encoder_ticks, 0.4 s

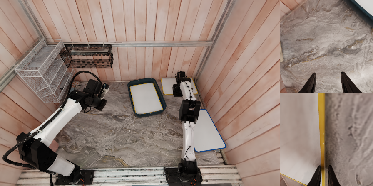R joints -6 155 145 -62 -3 84, 584 -364 16, 32 2 -95, -95 1 -32, 14. L joints -24 89 86 -57 -10 8, 364 177 211, 50 -3 -86, -43 -88 -22, 45. Camera -114 -60 881, 64 -1 -77, -2 -100 0
1977,3807,3702,1339,2017,3004,14,1775,3065,3022,1404,1933,2143,45

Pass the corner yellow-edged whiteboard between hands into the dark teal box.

1974,3822,3744,1357,2015,3006,15,1775,3065,3022,1404,1933,2143,45
